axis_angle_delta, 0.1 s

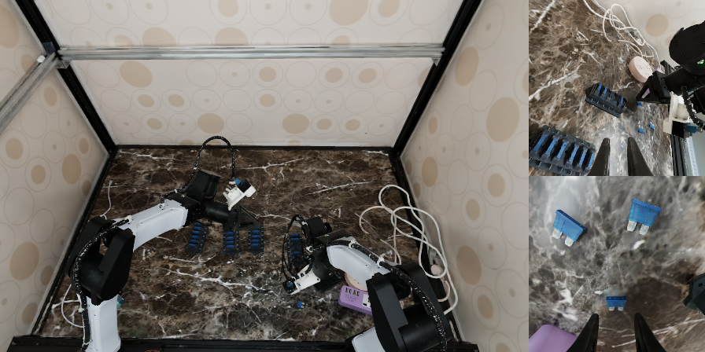R 216 -232 26, 2 0 -100, 92 39 2, 34. L 349 -50 135, -9 -89 -44, -80 -20 57, 15. Camera -100 -74 929, 62 -1 -79, -2 -100 -1

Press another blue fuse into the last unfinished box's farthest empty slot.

right position: 0.5 0.2 -0.1; rotation: 0.26 -0.90 -0.34 1.2; gripper: 3.4
left gripper: 1.6
